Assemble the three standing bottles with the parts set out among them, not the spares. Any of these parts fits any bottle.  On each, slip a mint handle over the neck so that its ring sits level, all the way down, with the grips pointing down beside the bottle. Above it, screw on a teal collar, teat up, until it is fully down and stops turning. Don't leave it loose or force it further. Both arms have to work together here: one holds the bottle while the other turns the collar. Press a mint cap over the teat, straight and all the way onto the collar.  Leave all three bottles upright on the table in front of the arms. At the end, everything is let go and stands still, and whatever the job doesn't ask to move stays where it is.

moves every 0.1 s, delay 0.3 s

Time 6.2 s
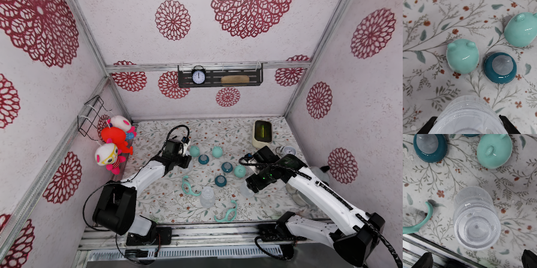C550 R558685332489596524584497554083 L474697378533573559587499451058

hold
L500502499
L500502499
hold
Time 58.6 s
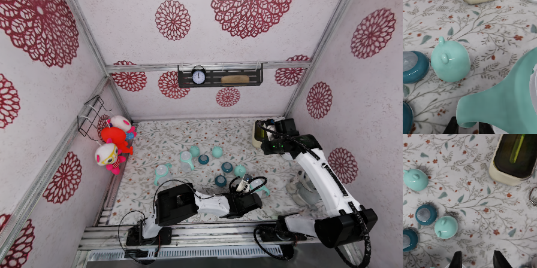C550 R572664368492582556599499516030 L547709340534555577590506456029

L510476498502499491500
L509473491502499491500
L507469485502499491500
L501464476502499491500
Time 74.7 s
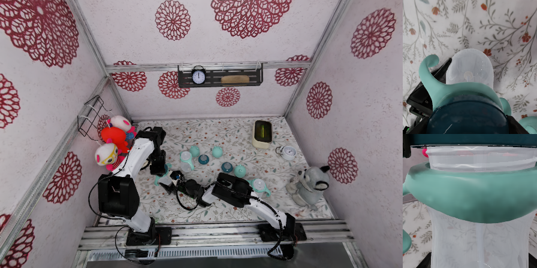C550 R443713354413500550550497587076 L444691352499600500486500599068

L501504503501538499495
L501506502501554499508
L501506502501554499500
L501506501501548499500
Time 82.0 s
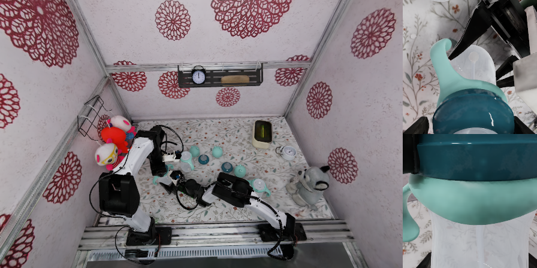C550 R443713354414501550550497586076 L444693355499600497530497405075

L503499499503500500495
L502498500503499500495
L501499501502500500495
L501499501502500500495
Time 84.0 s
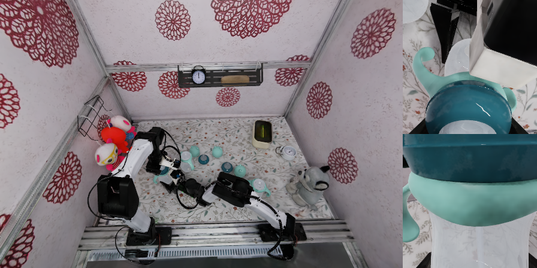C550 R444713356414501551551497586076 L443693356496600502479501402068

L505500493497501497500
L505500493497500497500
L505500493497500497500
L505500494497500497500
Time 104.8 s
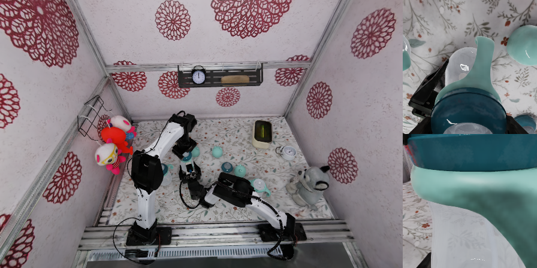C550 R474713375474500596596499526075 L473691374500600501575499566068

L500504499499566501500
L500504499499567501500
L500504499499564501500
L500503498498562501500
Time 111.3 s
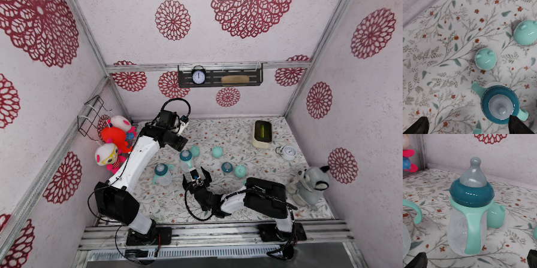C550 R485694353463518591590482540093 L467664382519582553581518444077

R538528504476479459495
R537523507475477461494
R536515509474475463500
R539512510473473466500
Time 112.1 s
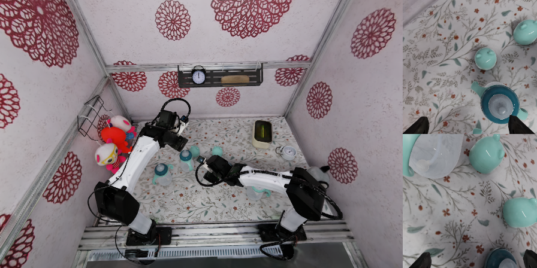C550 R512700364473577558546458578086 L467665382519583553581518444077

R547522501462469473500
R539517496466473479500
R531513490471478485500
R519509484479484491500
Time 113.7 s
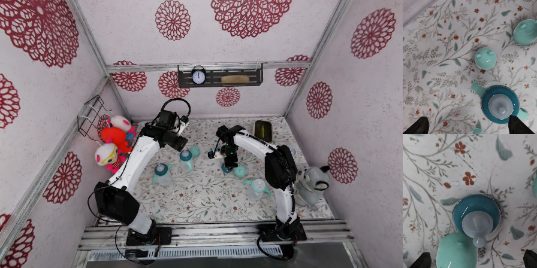C550 R534708371500600502495498600086 L467665382519583553581518444077

R497512509503501502500
R498527510503501502500
R500541508
R502546502
R502542501500500500500
R502529501
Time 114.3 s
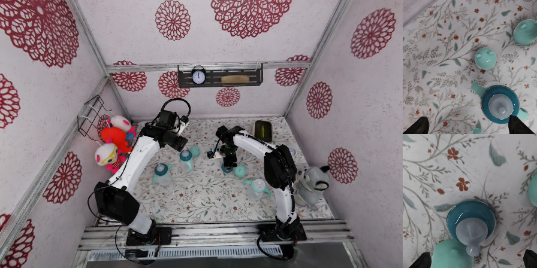C550 R533715372499600503495497600086 L467665382519583553581518444077

R502518502501500500500
R502511501
R503508500
R503506499
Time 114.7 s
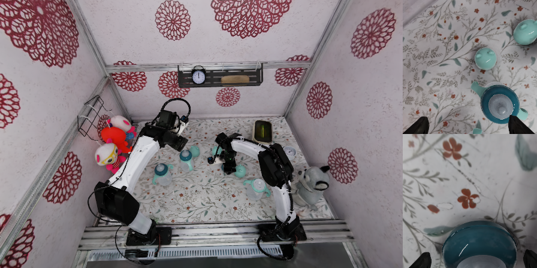C550 R533723372499600502494498600086 L467665382519583553581518444077

R504506498
R504506498499501499470
R504505498499501499470
R504504499499501499485
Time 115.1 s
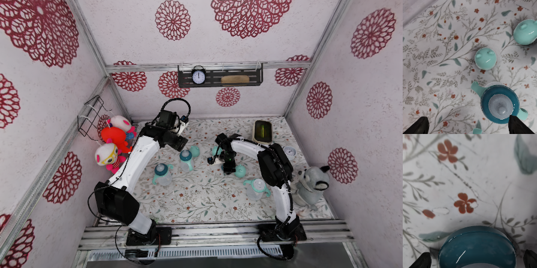C550 R533723372499600503494497600086 L467665382519583553581518444077

R503504499499501499489
R503499499499501499489
R503493499499501499489
R503475500500500500490 L512501494500504497500
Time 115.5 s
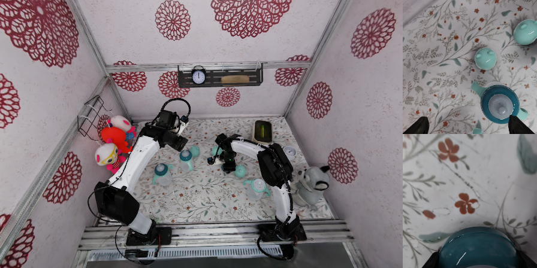C550 R534724372499600502494498600068 L467665382519583553581518444077

R503457501 L523502489501509495500
R508437502504494501490 L549506476503520489504
R511421504509488503490 L571510464504529484500
R529417491511481502490 L585513455506535479507
R543417481512475500490 L588511456508537475505
R556426468508472498490 L584516459507535472506
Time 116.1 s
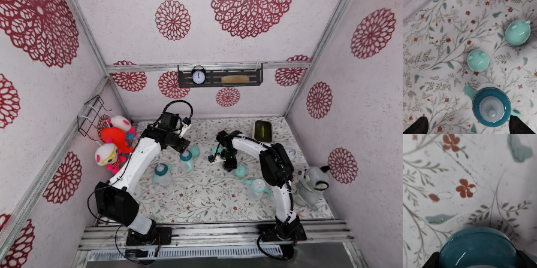C550 R536712372499600503489497599068 L480670375534581548571511431081

R561438458504470494490 L581519462507533470500
R561450450499470493490 L575521464505530468506
R560456444496469493490 L571520466504528467500
R552470436493472495490 L566519470503526467500
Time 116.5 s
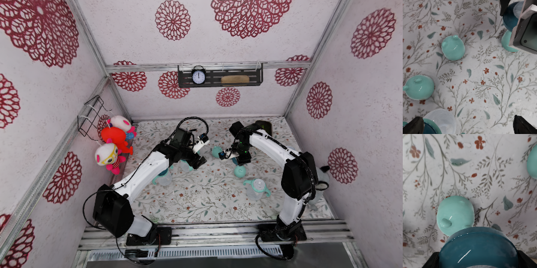C550 R553690365496599512467488594068 L503681362564570533546499411089

R545483429492475496490 L561520471502525468500
R529495438492480498490 L557517470503524468500
R517499452494486500490 L555513468504524468500
R506498474497491501490 L552508467506524468500
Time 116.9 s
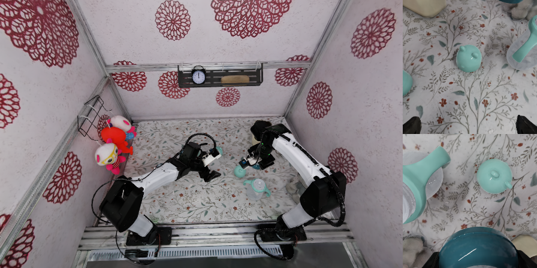C550 R568683350499600506449494586068 L519693354582554516526490404092

R502496486499495501490 L548503466508524467500
R500493493501497501490 L541499469509522469500
R500493494 L536497471510520471500
R500493494 L532493475510517473500
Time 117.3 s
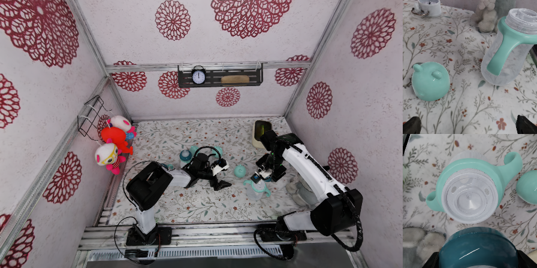C550 R573685340499600500440499580068 L536705347595532498503486401092

R500493494 L531490477511516474500
R500493494 L523493479508513480500
R500495496 L516498482505510486500
R499498498 L508496485502507491500
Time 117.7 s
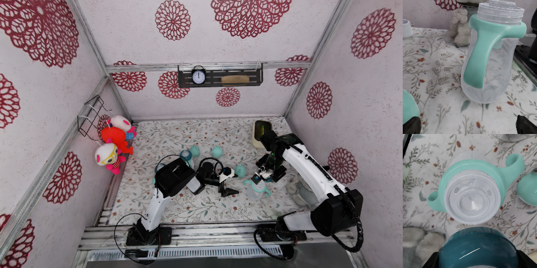C550 R573684339499600501439498579068 L547711341598512485485493401092

R499499500 L503495488501505494500
L500495489501504497500
L500497489500503498500
R500499502 L500499490500503499500
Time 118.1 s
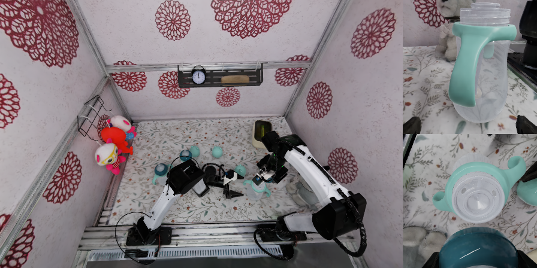C550 R573683338499600501439498579068 L551711339598502479479499402092

L500499490500503499500
L499500491
L499501494
L498503496
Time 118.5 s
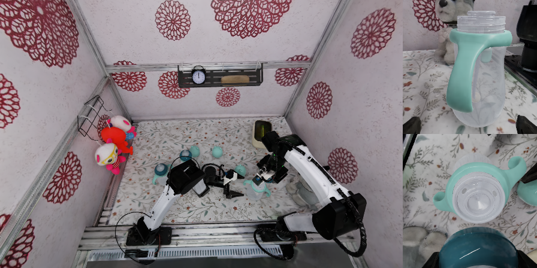C550 R573683338499600501439498579068 L551710338598501478478500402092

L498503498
L498504498
L499503499
L500502500
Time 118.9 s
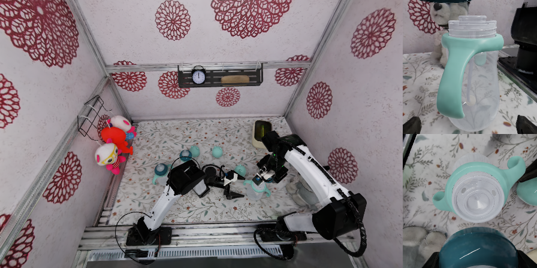C550 R573683338498600501439498579068 L551709337597500476476500403092

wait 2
L505502498
L511503497
L523504494
L533505494501499499500
L536504497
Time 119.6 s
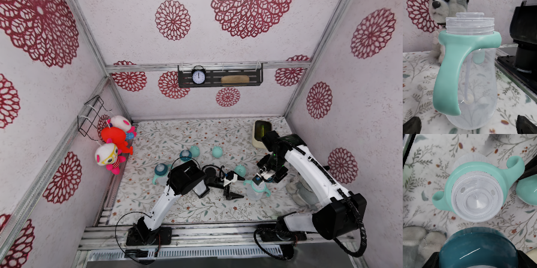C550 R573683338498600501439498579068 L551710335597501475475499403092

L533506499500497500500
L523505504500496501500
L517504507500496501500
L510503508499496502500
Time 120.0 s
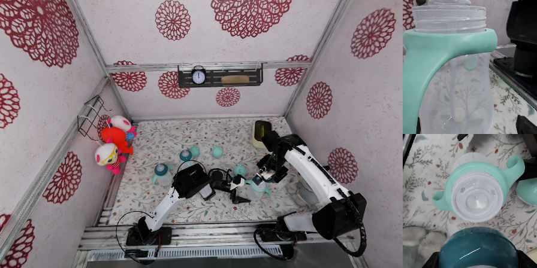C550 R573683338498600501439498579068 L561712331596500472472501404092

L506503508499496502500
L504502506500497501500
L504502506
L504502505
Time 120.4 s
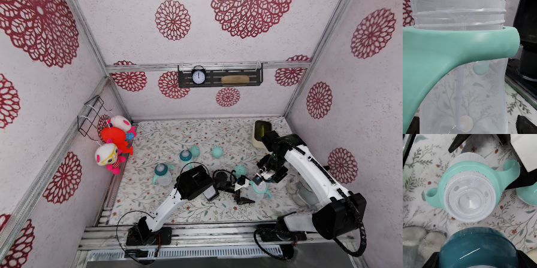C550 R573683338498600501439498579068 L564712331597500474474501403092

L504502505
L503502504500498501472
L502501503500499501472
L501501502500499500485
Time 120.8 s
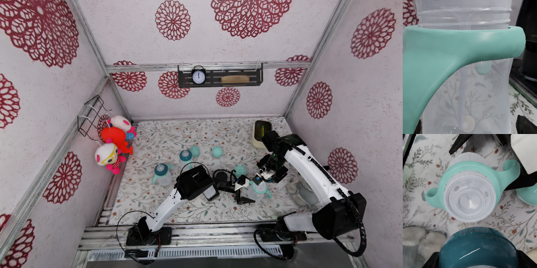C550 R573683338498600501439498579068 L565713332597500475475500403085

L500501501500500500489
L500501500500500500489
L500501500500500500489
hold
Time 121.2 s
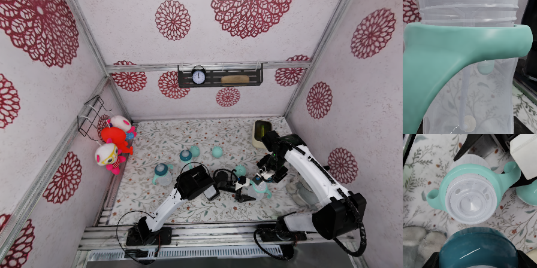C550 R573683338498600501439498579068 L565713332597501476476500403076

hold
L500501500500500500514
L500500500500500500508
L501500499
L502501499
L503501498
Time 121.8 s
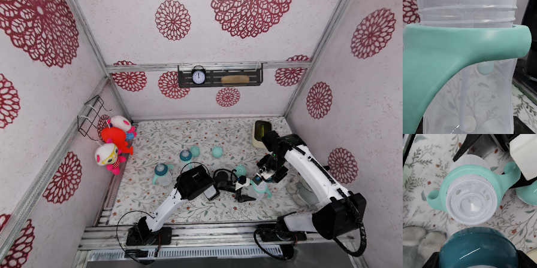C550 R573683338498600501439498579068 L565713333597500476476500403086

L504501498
L503501498
L502501498
L501502498
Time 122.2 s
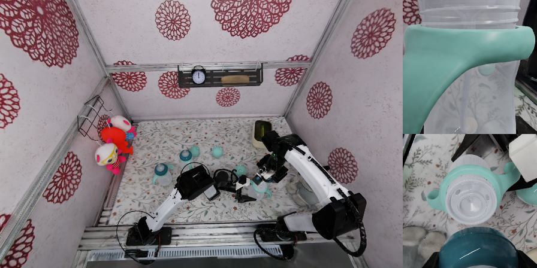C550 R573683338498600501439498579068 L566712333597500476476500403083

L501502498
L501501498500500501481
L500501498500500501481
L500502499500500501487
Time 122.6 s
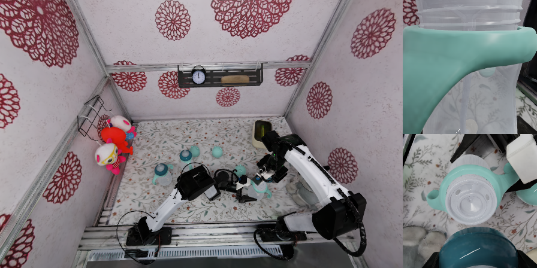C550 R573683338498600501439498579068 L567712333597500476476501403083

L500502499499501501489
L500501499499501501489
L500502498499501501489
hold
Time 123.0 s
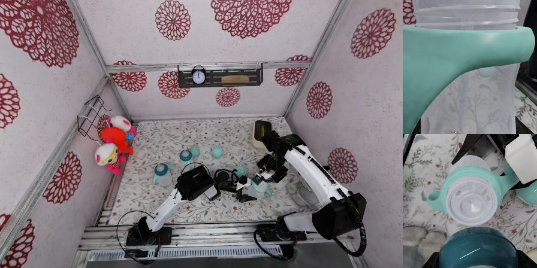C550 R573683338498600501439498579068 L567712333597500477477501403076

hold
R497502497500498500508
R493504495500496500500
R487508489500493500500
R483512482499490500500
R484513481499493500500
R486510483501497501500
R490508490
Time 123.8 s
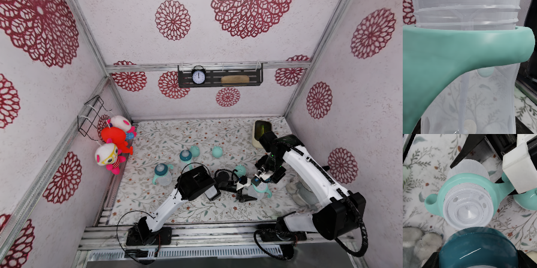C550 R569685336499600501432499573068 L567712333597500477477501403076

R493509493
R497512496
R499516496
R501517496500507501500
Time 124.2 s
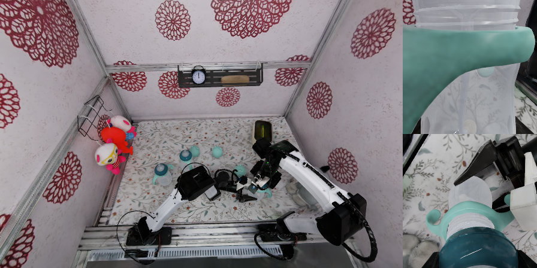C550 R565687333498600502430498571068 L567712333597500477477501403076

R501519499501513500500
R500512501502529501500
R500507501501542500500
R500504501501543500500
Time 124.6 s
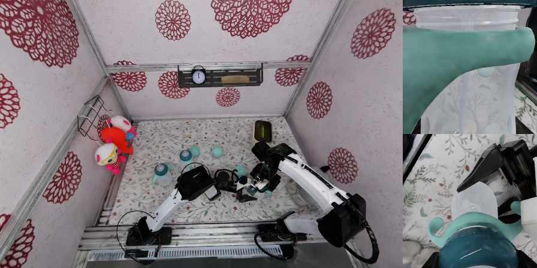C550 R566692332499600500435499576068 L567712333597500477477500403076

R500504500501538500500
R500504500501526500500
R500504500501516500500
R500504500501509501500
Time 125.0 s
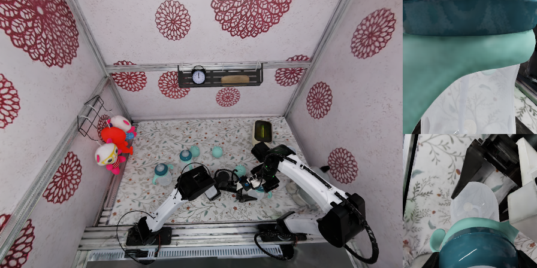C550 R566692332499600501462499593068 L567712333597500477477500403076

R500504500501507501500
R500504500501505501500
R499504500501503501500
R499504500
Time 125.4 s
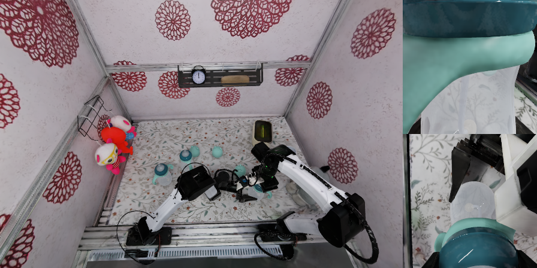C550 R566692332499600501473499596068 L567712333597500476476500403076

R499504500
R500503499
R500503499
R500503499
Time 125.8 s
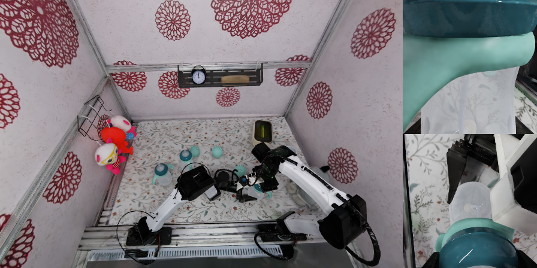C550 R566692332499600503477497597068 L567712333597500476476500403076

R500503499
R500503499
R500503499499507500500
R500503499499514500500
R500503499498532500500
R500503499498547500500
R500503499498559500500
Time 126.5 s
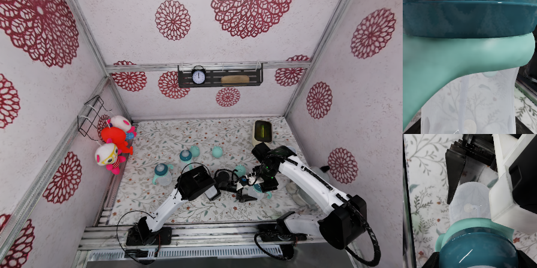C550 R566692332499600503481497598068 L567712333597500476476500403076

R500503500498565500500
R501503500498567500500
R501503500498567500500
R501503500498565500500
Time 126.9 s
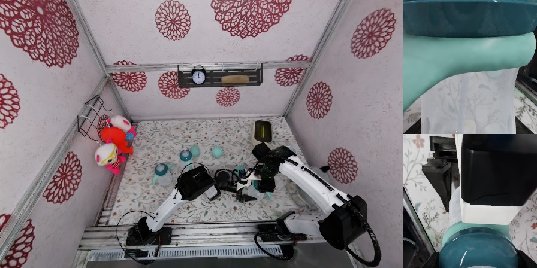C550 R566692331500600503534497594068 L567712332597500476476500403076

R501502501498562500500
R502502501498560499500
R502502501498559500500
R502501502499561499508 L500500503
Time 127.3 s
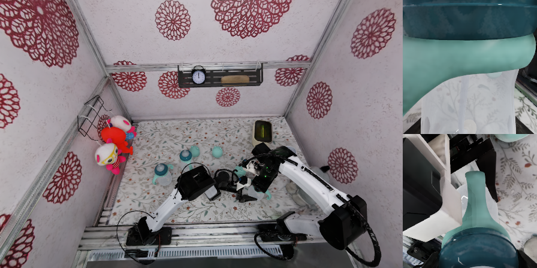C550 R565693331501600503579498562069 L567712332597500475475500403076

R503501502499561499500 L500500503
R504500502499554498500 L501500505501497500490
R503500500499543499500 L501500505501497500490
R503499498498529499500 L501500505500497500490
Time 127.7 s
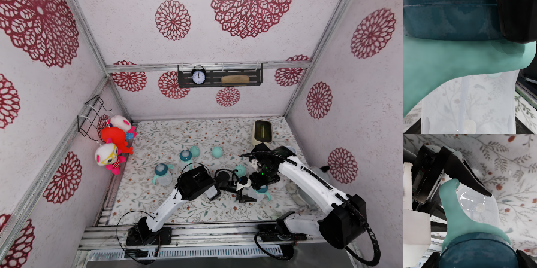C550 R565693332502600502598498522068 L567712331596500473473500404076

R502499495497518500500 L501500505500497500490
R500499493496509500514 L501500505499497500490
R500499493497504500510 L501500505500497500490
R502495494497501499500 L500500504
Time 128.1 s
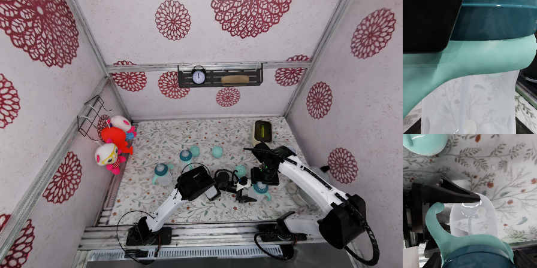C550 R566693334502600503599498487070 L567712331596500474474501404076

R501492497 L500500502
R503481498
R504470500501499500500
R505453505509497502500
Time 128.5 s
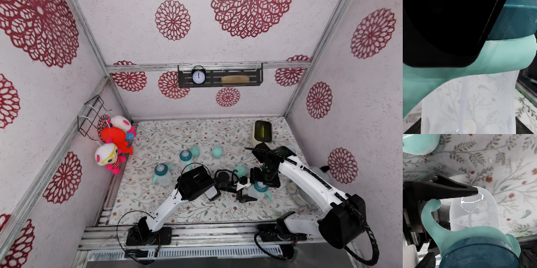C550 R565693332502600500599498483078 L567712332597500477477500403076

R507443507515496503500 L499500498
R507441521525488504500 L499500498
R505442534533480504500 L499500498
R501457537531478502500 L500500497
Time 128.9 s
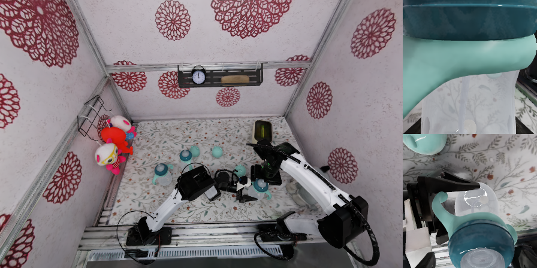C550 R565682335497600509599504484078 L567712332597500477477501403076

R496467537528477500500 L500500497
R495476528520483499500 L499500498
R497481520514489499500
R499484513510493499500
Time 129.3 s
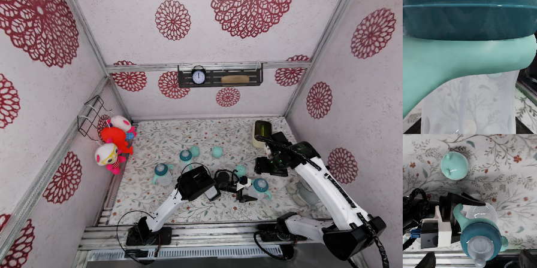C550 R565672342490595529599510500078 L567712332597500477477501403076

R501485509508496499500
R501486508507497499500
R501486507507498499500
R501487506506498499500
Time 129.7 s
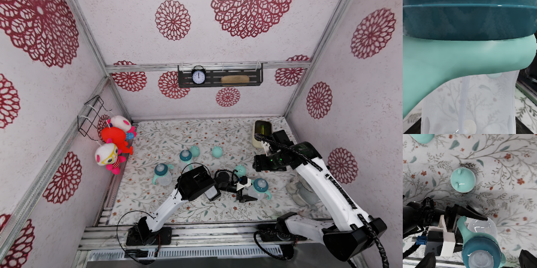C550 R564671345488593534599510509078 L567712332597500477477501403076

R501491504505499500500
R502495502503500499500
R502498501
hold
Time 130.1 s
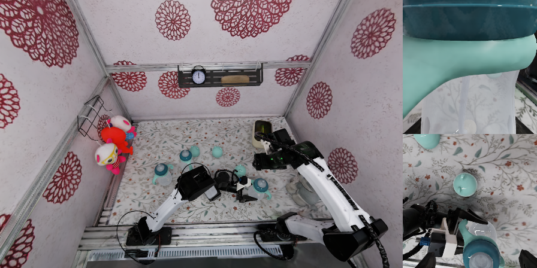C550 R564668346486591538599510511078 L567712332597500477477501403076

hold
hold
hold
hold
